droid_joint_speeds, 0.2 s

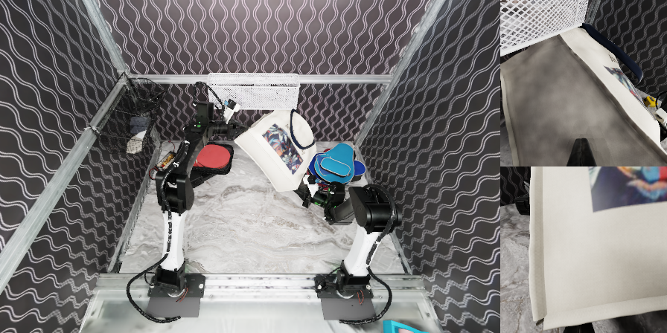R joints 0 112 31 62 -53 -11, 383 -165 70, 55 81 -19, 81 -58 -9, 0. L joints -10 133 132 -28 59 6, 555 61 283, 29 -92 -27, -87 -37 32, 0. Camera -123 38 883, 62 0 -79, 0 -100 0

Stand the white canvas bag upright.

[0.00, -0.04, 0.00, -0.09, 0.01, -0.04, 1.00, 0.00, 0.00, 0.00, 0.00, -0.01, -0.01, 1.00]
